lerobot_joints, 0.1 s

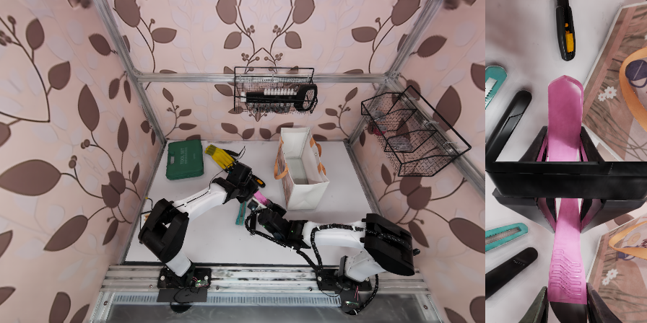R joints 66 89 41 6 45 -15, 261 -19 109, 86 19 -47, 48 -59 65, 33. L joints -36 93 62 -21 11 -74, 325 31 115, 37 -52 -77, 43 -64 64, 29. Camera -127 76 891, 62 1 -78, 1 -100 -1
{"right_j1.pos": 66.2, "right_j2.pos": 88.9, "right_j3.pos": 41.3, "right_j4.pos": 6.0, "right_j5.pos": 45.3, "right_j6.pos": -15.4, "right_grip.pos": 36, "left_j1.pos": -36.3, "left_j2.pos": 93.0, "left_j3.pos": 61.9, "left_j4.pos": -20.6, "left_j5.pos": 11.5, "left_j6.pos": -74.4, "left_grip.pos": 31}

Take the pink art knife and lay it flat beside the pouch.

{"right_j1.pos": 66.0, "right_j2.pos": 89.8, "right_j3.pos": 41.8, "right_j4.pos": 7.0, "right_j5.pos": 43.9, "right_j6.pos": -15.8, "right_grip.pos": 0, "left_j1.pos": -36.2, "left_j2.pos": 92.9, "left_j3.pos": 61.9, "left_j4.pos": -21.3, "left_j5.pos": 11.9, "left_j6.pos": -74.0, "left_grip.pos": 0}
